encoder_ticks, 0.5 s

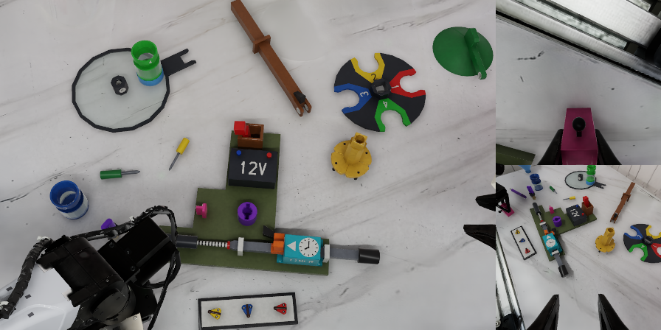R joints -36 66 62 -90 -52 -95, 198 -280 224, 41 68 -61, 85 -52 0, 37. L joints -46 71 35 -54 -1 111, 118 184 33, 0 1 -100, -38 92 1, 26. Camera -10 16 853, 41 -1 -91, -1 -100 1
1644,2802,2752,1029,1459,966,37,1525,2855,2451,1428,2039,3307,26

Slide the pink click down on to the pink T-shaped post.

1644,2802,2752,1029,1459,966,38,1540,2886,2624,1288,2048,3228,0
